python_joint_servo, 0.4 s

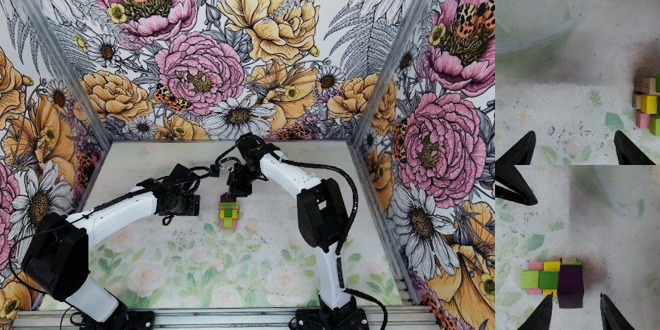R joints 29 120 102 -51 -26 -58, 389 -8 129, 7 54 -84, 100 0 8, 48. L joints -31 93 64 -40 -12 -28, 331 148 107, 41 0 -91, 0 -100 0, 78. Camera -139 -58 884, 65 -1 -76, -1 -100 0
right.servo_j([0.498, 2.100, 1.781, -0.890, -0.453, -1.004])
right.gripper.move(0.048)
left.servo_j([-0.533, 1.621, 1.126, -0.702, -0.215, -0.493])
left.gripper.move(0.078)

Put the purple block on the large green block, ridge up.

right.servo_j([0.380, 2.029, 1.830, -1.098, -0.505, -1.128])
left.gripper.move(0.079)
